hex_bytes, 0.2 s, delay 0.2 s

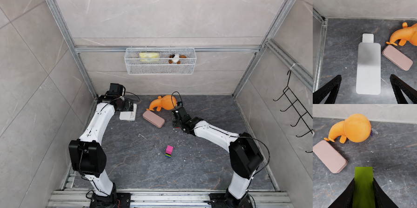R 134 770 530, -5 71 70, 100 0 8, 31. L -206 682 559, -1 83 55, 100 -1 3, 94. Camera 901, 0 76 65, 100 1 0

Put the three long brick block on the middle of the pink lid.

8B87018BC9458056E8FFF80080080080080080000F
